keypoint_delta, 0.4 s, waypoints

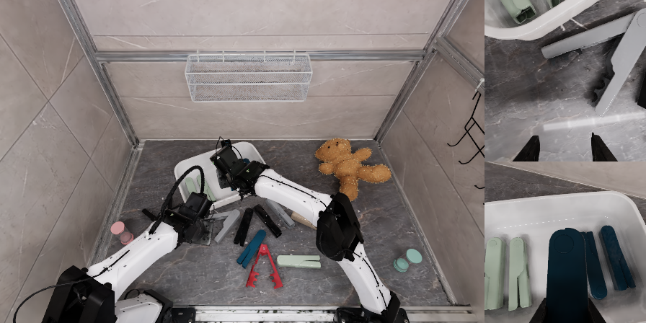R -47 718 546, -18 70 69, 96 -2 28, 30. L -140 791 350, 5 94 34, 99 -1 -14, 42. Camera 879, 0 77 64, 100 1 0

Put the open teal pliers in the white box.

R502613578494508482460510483 L600512456539490479550489535
